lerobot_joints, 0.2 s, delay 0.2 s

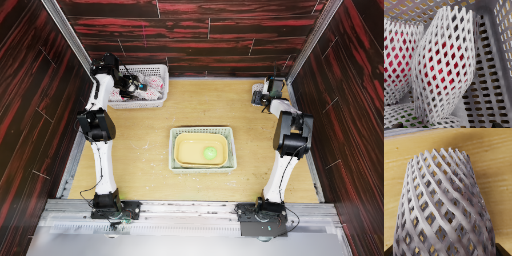R joints -9 125 86 -7 -5 3, 561 -371 63, 70 -2 -72, -13 -99 -10, 71. L joints 4 146 143 -65 26 106, 570 276 109, 36 -40 -85, -87 19 -45, 66. Camera -102 -33 916, 49 2 -87, 2 -100 -2
{"right_j1.pos": -9.1, "right_j2.pos": 124.7, "right_j3.pos": 85.9, "right_j4.pos": -6.8, "right_j5.pos": -5.1, "right_j6.pos": 3.4, "right_grip.pos": 80, "left_j1.pos": 4.0, "left_j2.pos": 145.8, "left_j3.pos": 143.0, "left_j4.pos": -65.5, "left_j5.pos": 26.1, "left_j6.pos": 106.0, "left_grip.pos": 74}

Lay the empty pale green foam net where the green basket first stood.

{"right_j1.pos": -9.8, "right_j2.pos": 127.9, "right_j3.pos": 87.0, "right_j4.pos": -4.0, "right_j5.pos": -3.5, "right_j6.pos": 3.8, "right_grip.pos": 77, "left_j1.pos": 4.0, "left_j2.pos": 145.6, "left_j3.pos": 143.1, "left_j4.pos": -65.2, "left_j5.pos": 26.4, "left_j6.pos": 106.0, "left_grip.pos": 75}
